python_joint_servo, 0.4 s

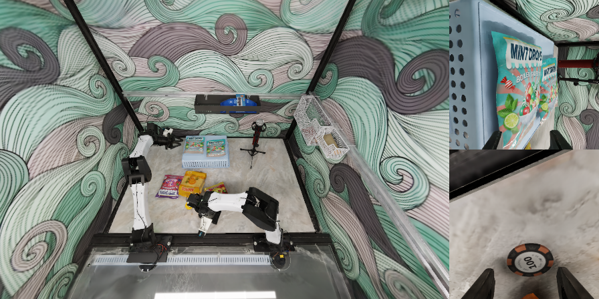R joints 69 110 71 -50 -1 -89, 121 15 24, 1 1 -100, 36 93 1, 52. L joints 8 146 135 -55 61 -19, 569 238 144, 32 -83 -45, 2 -47 88, 37. Camera -118 -49 894, 64 -1 -77, -1 -100 1
right.servo_j([1.202, 1.924, 1.234, -0.866, -0.010, -1.558])
right.gripper.move(0.052)
left.servo_j([0.134, 2.551, 2.361, -0.954, 1.056, -0.334])
left.gripper.move(0.037)

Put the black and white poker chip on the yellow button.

right.servo_j([1.205, 1.959, 1.214, -0.816, -0.005, -1.550])
left.servo_j([0.133, 2.560, 2.367, -0.961, 1.056, -0.332])
